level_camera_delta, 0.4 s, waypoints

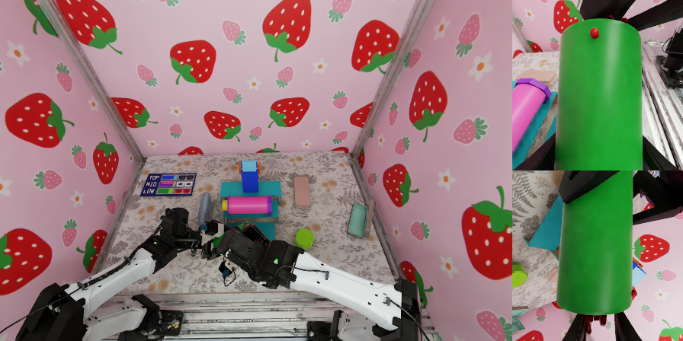R -27 636 298, -13 63 76, -64 -64 43, 27. L -101 714 305, 95 30 10, 7 9 -99, 66. Camera 900, -2 76 65, 100 2 0

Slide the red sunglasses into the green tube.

R500500500499499499501 L500501500500500500459
